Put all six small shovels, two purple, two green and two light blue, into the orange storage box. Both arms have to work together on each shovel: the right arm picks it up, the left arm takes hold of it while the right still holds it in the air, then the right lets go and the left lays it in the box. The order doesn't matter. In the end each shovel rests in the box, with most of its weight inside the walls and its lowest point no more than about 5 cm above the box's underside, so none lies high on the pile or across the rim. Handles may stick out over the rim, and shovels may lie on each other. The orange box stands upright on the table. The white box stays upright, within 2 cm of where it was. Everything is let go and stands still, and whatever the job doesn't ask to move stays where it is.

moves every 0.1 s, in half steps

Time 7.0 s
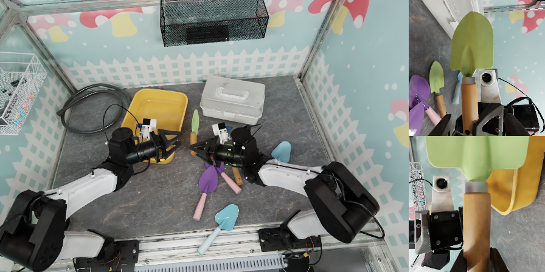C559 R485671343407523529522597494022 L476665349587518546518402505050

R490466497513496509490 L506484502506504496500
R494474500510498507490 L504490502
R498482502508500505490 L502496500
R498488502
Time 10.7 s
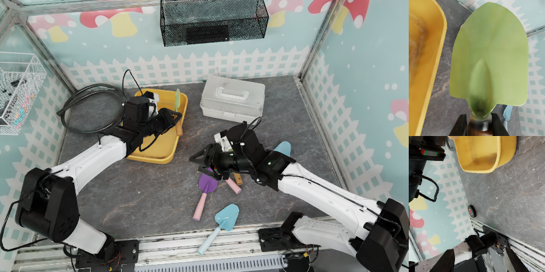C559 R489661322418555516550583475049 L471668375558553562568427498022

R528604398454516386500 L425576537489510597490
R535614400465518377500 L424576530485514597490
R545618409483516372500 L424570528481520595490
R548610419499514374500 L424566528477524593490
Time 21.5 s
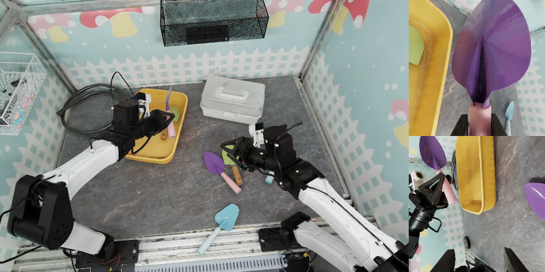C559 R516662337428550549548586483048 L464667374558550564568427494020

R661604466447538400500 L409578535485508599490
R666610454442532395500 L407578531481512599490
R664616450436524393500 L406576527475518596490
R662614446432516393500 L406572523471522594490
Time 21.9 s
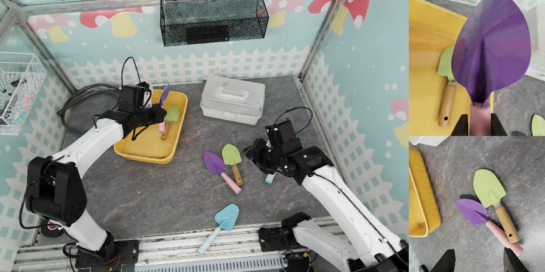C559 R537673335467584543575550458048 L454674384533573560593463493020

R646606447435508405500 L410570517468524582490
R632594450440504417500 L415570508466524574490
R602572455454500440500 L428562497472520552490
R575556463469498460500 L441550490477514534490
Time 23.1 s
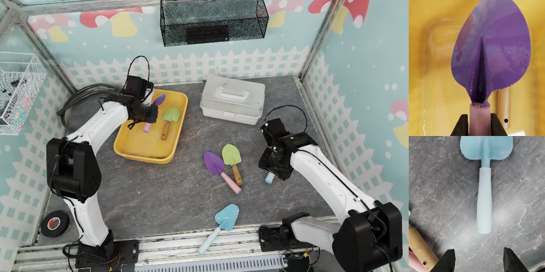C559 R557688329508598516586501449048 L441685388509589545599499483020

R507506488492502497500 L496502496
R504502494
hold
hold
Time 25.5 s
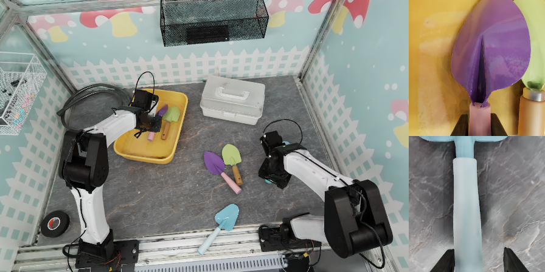C559 R561707328511599510585496447048 L440705390508590543599499484020

R495514518510498503500 L499510508
R497510508506498502500 L498514498
R500510500 L499518492
R500508498502500500491 L499518488
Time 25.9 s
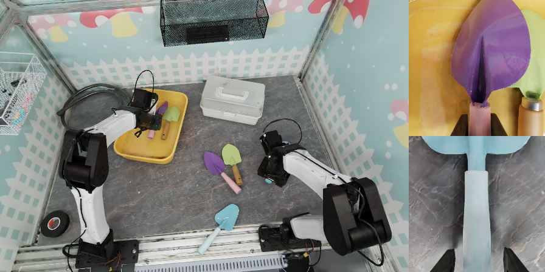C559 R561708330510599513585499448047 L441704392508588546599499484020

R500506496500500500491 L499518486
R500506496500500500488 L497520486
R498502498500500500492 L497520486
R500502498500500500463 L499516488496500500523
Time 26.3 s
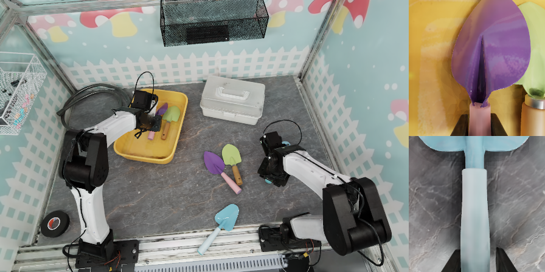C559 R561709330510599513585498448029 L440706391508589545599499484021

R500500500500500500466 L500508494498500500523
R498478500500500500476 L500486494498500500519
R496458500500500500476 L501468488
R471404508513502515476 L506420468500498494500
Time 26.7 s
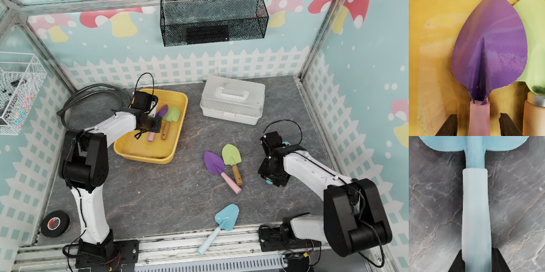C559 R561707329509599512585498448025 L440706390508590543599499484041

R449354518526502530490 L511368455505496488500
R410336523540500555490 L526328440515486461500
R384346518545498573490 L541320429523478437500
R361380510538490585490 L554356418518476419500
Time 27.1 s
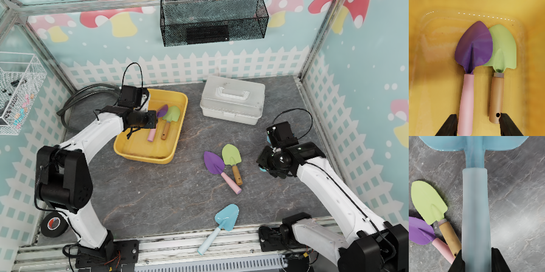C559 R548684333484593534582532453025 L442684381520583552598483490041

R345396515535482593490 L564386422515478409500
R329406530535474599490 L571408433511482403505
R319414535535466601490 L577410437509486398505
R321418537533460597490 L587408438506494394500
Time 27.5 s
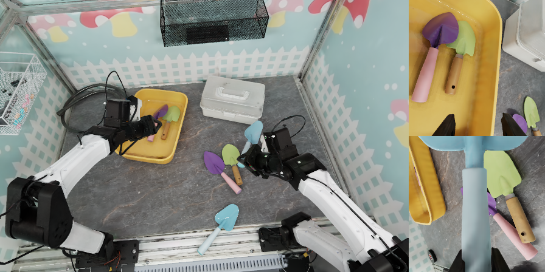C559 R525677334444572540565569467025 L451675368547567558582443500045

R323414539533458593490 L593404439504502392500
R331414540534456585490 L603410433500512394500
R339412536534456581490 L612418428496520395500
R357414532535460571490 L611428430495526409500
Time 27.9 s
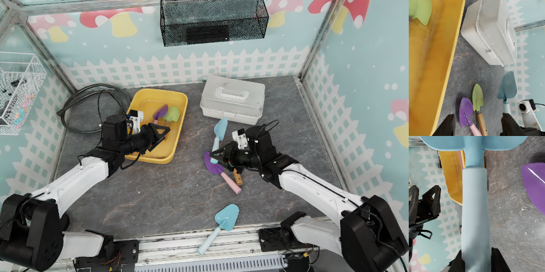C559 R501677338416547529543588480025 L463672357573541555546411505045

R372416525533462563490 L605432436496528423500
R404420517532470551490 L577432456502522444500
R427424513529478542490 L556444470505516460500
R453420511528486532490 L533458482506510474500
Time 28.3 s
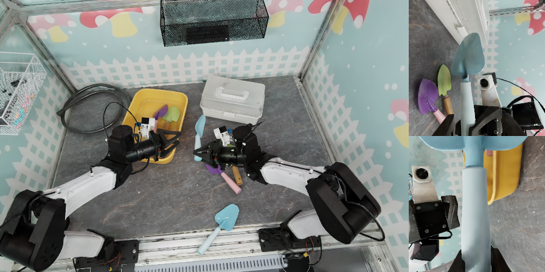C559 R488676340407530520529595489025 L475667351585522547522403505045

R469424510524490526490 L521468489505508484500
R479434509521494520490 L513476491505506490500
R481442509519494517490 L511482493504506494500
R483448509517496515490 L511486491502504496500
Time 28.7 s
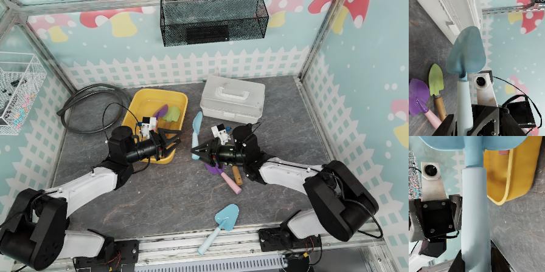C559 R486673340405525520524597493025 L476665351587518547518402504045

R483450509515496513490 L509488491502504496500
R485458507513496511490 L509490493
R490472503510498507490 L504492494
R496488502 L502494496
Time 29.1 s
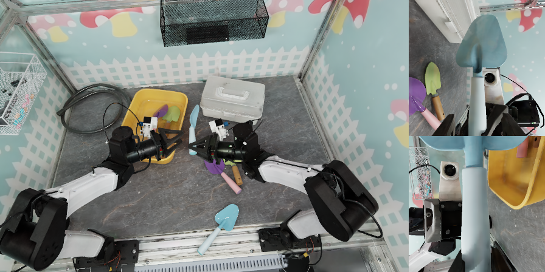C559 R484667341404519519519598499025 L477664350588517545517401503045

L500496498
L500496498
hold
L500496498
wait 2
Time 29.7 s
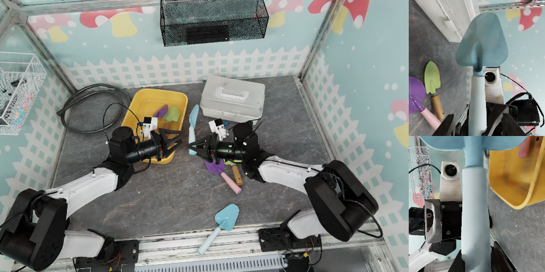C559 R484667341404519519519598499025 L477664350588516545517401503045

hold
hold
hold
hold
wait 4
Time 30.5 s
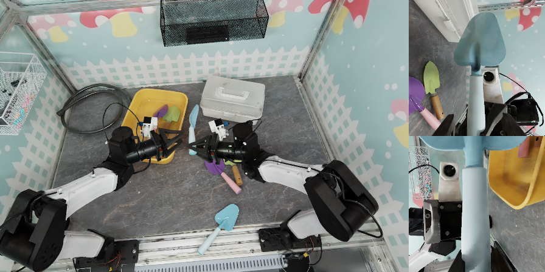C559 R484667341404519519519598499025 L477663350588516545517401503045

hold
hold
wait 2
L519504515
L540506529
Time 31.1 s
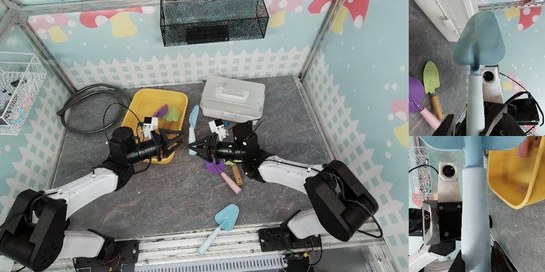C559 R484667341404519519519598499025 L479664349588516544517401503045

L555506544502500500500
L558500556
L543492549506496496500
L529490538506494496500
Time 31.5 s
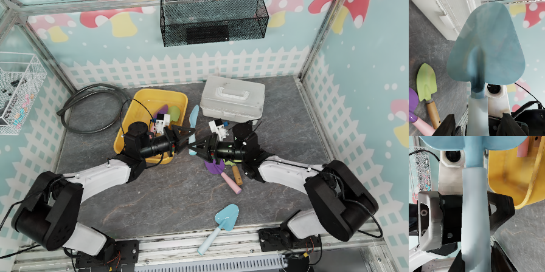C559 R484667341404519519519598499025 L487666354589517542518402504045

L514490527506494496500
L508492523506496498500
L505490520504496498460
L505492518504498498460
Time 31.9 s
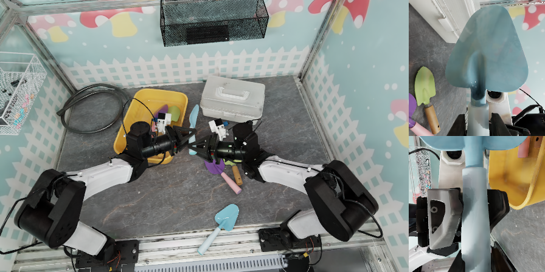C559 R484666342404519520519598499025 L488666355588517544518402504022

L505492516504498498475
R500504498 L505488516506498498481
R500504496 L505492510504500498481
R498504496 L502494502502502498481
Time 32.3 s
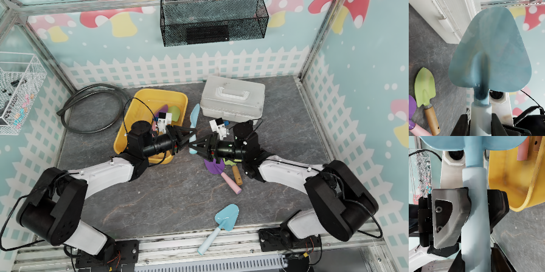C559 R485666342404519521519598499025 L488667356588517544517402504020

R498504494 L500498496
R498504494 L501500490
R498504494498496500526 L501500492
R498504494498496500526 L501500492
R519502489498498500522 L484502499502500500490
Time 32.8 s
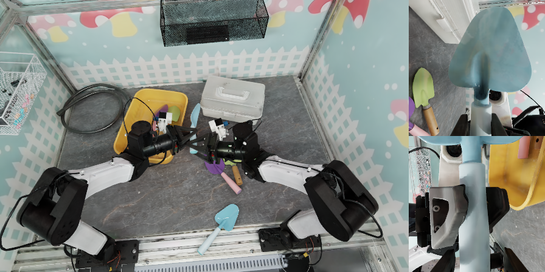C559 R484666341404519519519598500048 L489666356589516544517401503020

R541500491 L465506507502498504490
R567502489499506488500 L428512527508488523490
R587504488500514476500 L397518543515480543490
R591514487501518460500 L382518549519478564490
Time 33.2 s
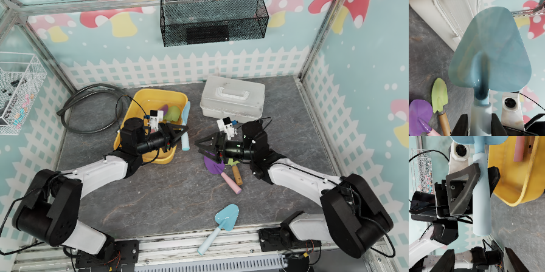C559 R492663340405522523523597502049 L478668361583524551527404502020

R589534485498520446500 L384514554524480576490
R587558492493522429500 L388526552520486586490
R590562497494522417500 L388548546511488591490
R596570497495516405500 L389560540501494596490
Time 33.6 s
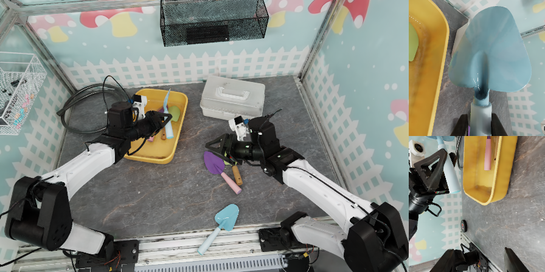C559 R503665340417547531550587501049 L462666373564543564560420494020

R603578492494510395500 L389570538495498598490
R603586488492500389500 L389580536485506599490
R601594483488494385500 L388582530479510599490
R602598479484484387500 L388582526473518598490
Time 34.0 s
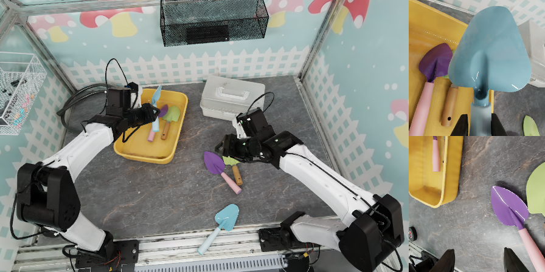C559 R513673340448580530584554502049 L448672384539567563588454494020

R602592479484478389500 L386580522469522596490
R596582483485474401500 L393578514466526584490
R587574484484474413500 L399578507463526573490
R573558485489482437500 L418566492468520552490
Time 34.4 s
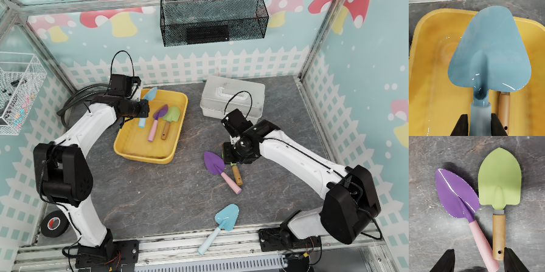C559 R522685339484597518598514514049 L435680392516583553599489488020

R561544488493488457500 L437554485475514534490
R547524491496494474500 L460536477481508519490
R537518491497498482500 L475520480487506511490
R533518488495502484500 L483512485489504507490
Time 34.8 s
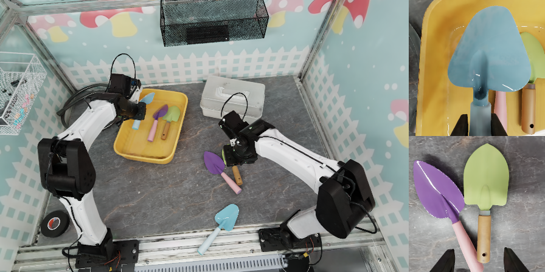C559 R525687339492598518598505519049 L430684392510588547599497484020

R531516486493504485500 L487510485492502505490
R529516486493504487500 L487510485492500503490
R529516486493504487500 L487512485492500503490
R525514488493504489500 L487510487492500501490
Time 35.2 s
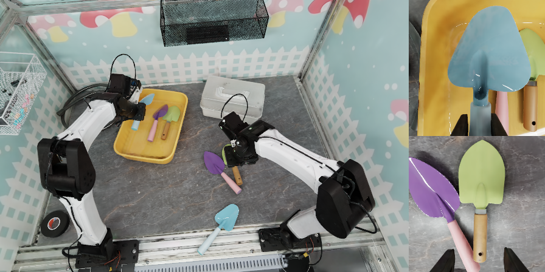C559 R527688338495598517598502519049 L429685391509588546599498483020

R519510491495502492500 L491508489494500502490
R510504495 L494506494
R506502498
hold
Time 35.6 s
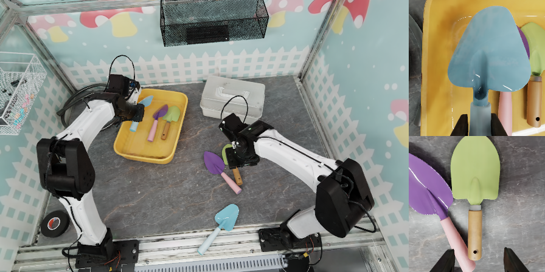C559 R528689337498599516598499518049 L428685390509589544599499483020

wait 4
R496536506488502499500 L502536506
R493572512474502496500 L501572512502496498490
R491598511470502496500 L503604514
R483600513474500502500 L503618514
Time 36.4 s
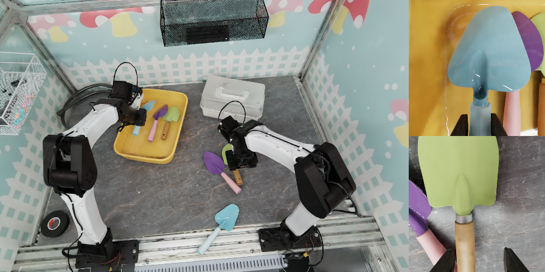C559 R530702338506600502598494516049 L428697390509590542599498483020

R475564512489500509500 L503584518504496496490
R477542510497498510500 L502548522508496497490
R481520507501498510500 L503516520510496497490
R483510507501500510500 L503504516510496497490
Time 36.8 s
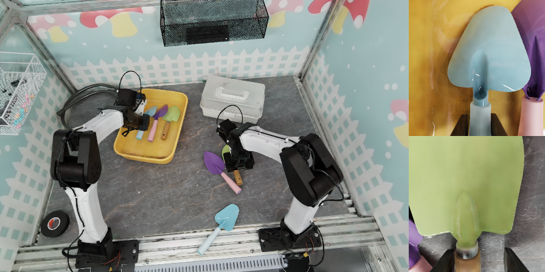C559 R529709339504600499598496517049 L428705392509590543599499483020

R486506503501500508500 L502508506506496496490
R488504501500500506500 L502512498
R488504499500500506491 L500512496
R488502499498500506491 L500508496
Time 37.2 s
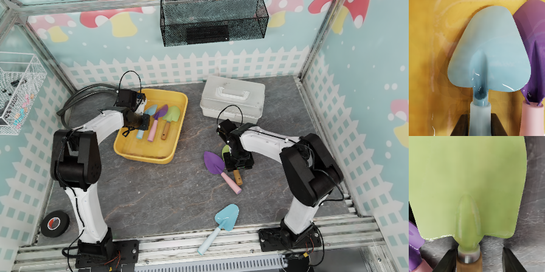C559 R529709340503600500599497517043 L428705393509589545599499483020

R490502499498500506487 L500508496
R492502497498500504492 L500508496
R494500500500500502462 L500504498498498500523
R496498500500500502466 L500498500500500500523
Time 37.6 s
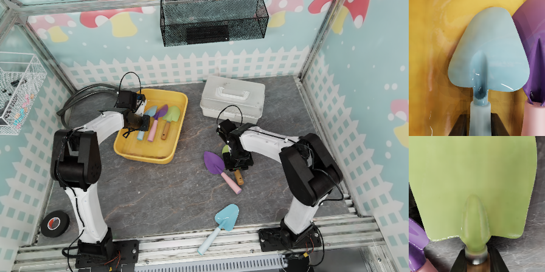C559 R528709339502600499599499517022 L428706393509589545599498485031

R496478500500500500478 L502480496500500500519
R496458502500500500478 L501464490
R483406507507510517478 L508416469502498496500
R471358516515522535490 L518368449505496490500
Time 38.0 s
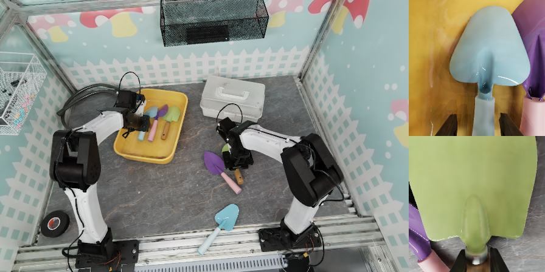C559 R527705339499600498599501516023 L428703391509589544599497486041

R452334523524534560490 L538332425516488467500
R442334528524542576490 L555326408524482446500
R430362527520542588490 L578362389522482423500
R416384530515538597490 L594388397519482411500
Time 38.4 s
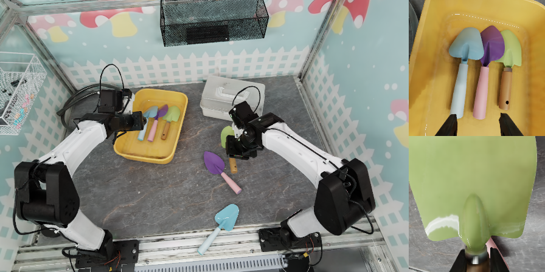C559 R520683343466593513594534499023 L433679376524579557597475495041

R401400535512528605490 L605408403513488403505
R393402540512520611490 L613412408511494399505
R386402548514510609490 L621416409506502396500
R384398552518500606490 L625418407502508394500
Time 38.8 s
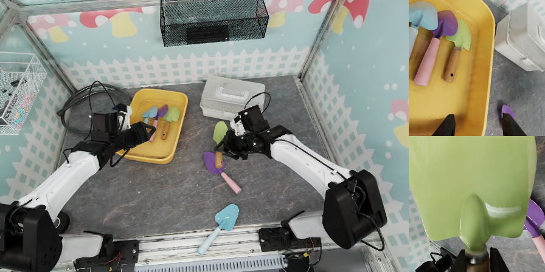C559 R507678346431569520568572486023 L448672360552559561575434500045

R384398552521492598490 L631426403496516395500
R388406550521486590490 L636432398490522397500
R399422541521482576490 L629438405489526411500
R408426529521480566490 L616442416490526423500
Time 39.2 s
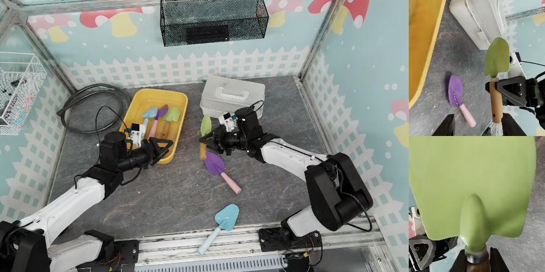C559 R492676353411540519538591487023 L468670343578535552538408504045

R426426519524482552490 L584442442496520444500
R445428512525486542490 L559448462501514458500
R467434506522490530490 L533456482506508472500
R480442503518492521490 L519470491505506484500
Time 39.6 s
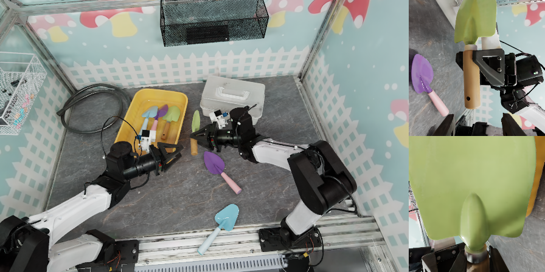C559 R485673355405526516525597492023 L477666338586520546520402505045

R488452499517494515490 L511478493505504490500
R488460499515496511490 L507484492504504494500
R490464501513496511490 L507488492504506496500
R490466501513496509490 L507490490504506498500
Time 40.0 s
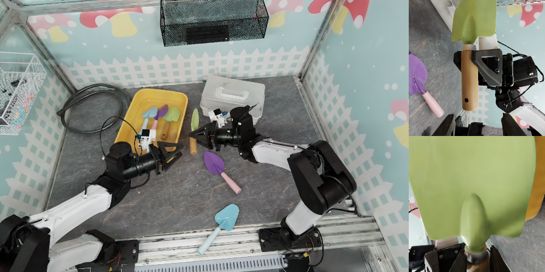C559 R484670355404523516522597494023 L477664338587517546517402505045

R492470499511498509490 L507494490504504500500
R494476502510498507490 L505496492
R496482502506500504490 L502496496
R498488502 L498496500
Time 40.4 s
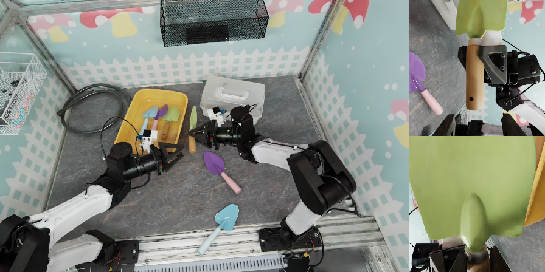C559 R483668355403519515519598498023 L478664337588517545517402504045

R500492502 L498494500
R500494502 L498496500
R500494502
R500494502
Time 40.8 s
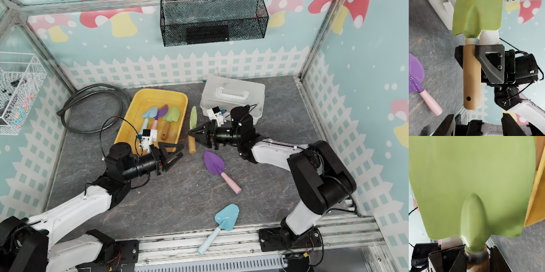C559 R483668355403519515519598498023 L478663337588516545517401503045

R500494502
R500494502
R500494502
R500496502
R500496502
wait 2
L519506515
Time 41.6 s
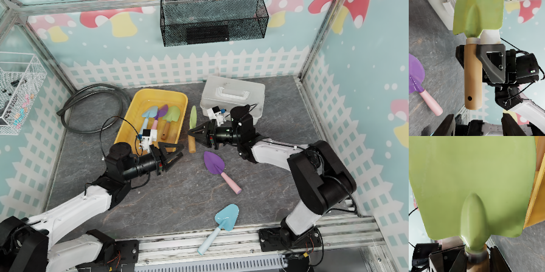C559 R483667355403519515519598498023 L478663337588516545517402502045

L538510529502498498500
L553508544
L558492552508494495500
L544470549513492493500
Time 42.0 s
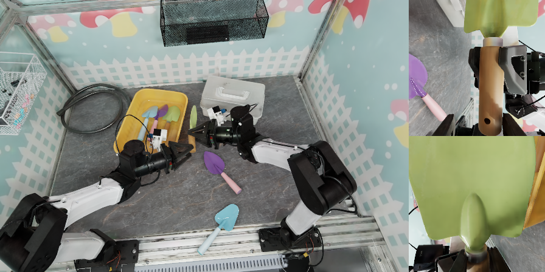C559 R483667355403519516519598498023 L486669340588519543520402504045

L531470538511492493500
L516474527507492492500
L511480521504494494500
L509482517504496494460
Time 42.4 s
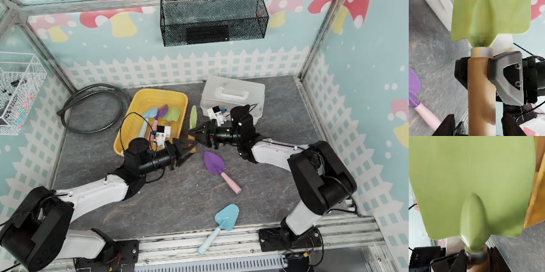C559 R483667355403519516519598498023 L488668342588518545519402502035

L507482517502496494460
L507482517502496494475
L505484514502496496478
L505488510500498496478
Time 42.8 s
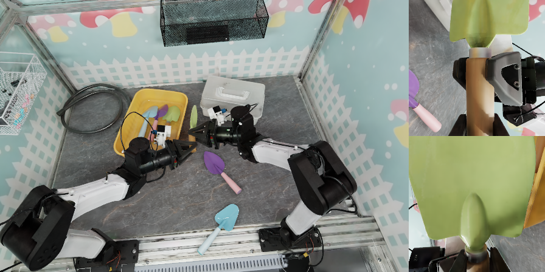C559 R484667356403519517519598498023 L489667343588517545518402501022

R498498496 L502492502500498498478
R498498496 L500494498
R498498496 L501498492
R498498496500498500528 L500498494
R498498496500498500528 L500498494
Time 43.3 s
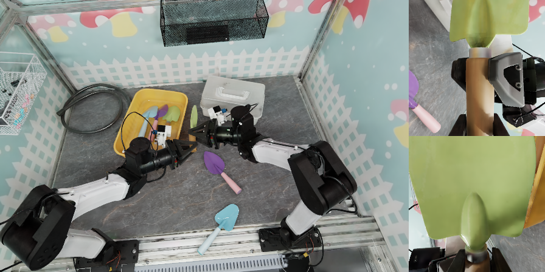C559 R483667355403519516519598498037 L489667343588517545518402502022

R519496489502498500523 L486498499502498500490
R543500489 L467500508506498504490
R574510475501506484500 L444506520512492525490
R597524461502510468500 L422516530519486545490
